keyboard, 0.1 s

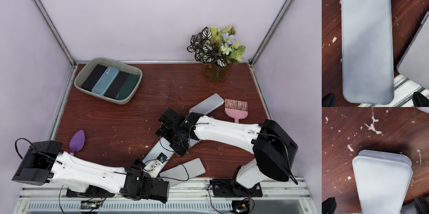R 29 769 286, -30 95 7, 75 28 -60, 94. L -50 771 161, 15 87 46, 76 19 -62, 93. Camera 846, 0 85 53, 100 0 0

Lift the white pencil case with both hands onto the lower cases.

L> d1
